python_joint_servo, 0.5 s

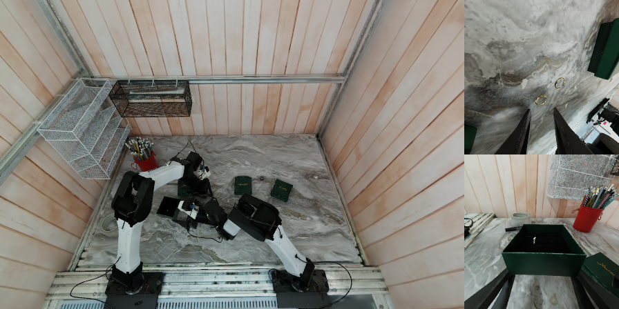R joints 56 130 53 70 -19 -8, 255 169 69, 25 96 -11, 97 -24 9, 79. L joints -24 125 88 -48 29 -16, 353 55 22, -12 -47 -87, -15 -86 49, 33. Camera -116 -65 913, 63 0 -78, -1 -100 -1
right.servo_j([0.977, 2.276, 0.928, 1.227, -0.335, -0.142])
right.gripper.move(0.079)
left.servo_j([-0.424, 2.174, 1.541, -0.831, 0.500, -0.284])
left.gripper.move(0.033)

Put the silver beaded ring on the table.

right.gripper.move(0.075)
left.servo_j([-0.405, 1.973, 1.707, -1.138, 0.449, -0.413])
